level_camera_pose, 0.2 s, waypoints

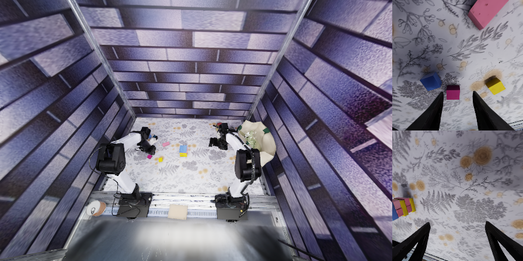R 164 795 478, -25 95 19, 96 27 -7, 93. L -344 848 451, 6 100 4, 92 -4 -40, 52. Camera 894, 1 78 63, 100 -2 0
R541699369475595519596527493093 L414712363506600504592496460052

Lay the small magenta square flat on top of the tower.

L409712358499600499591500459052
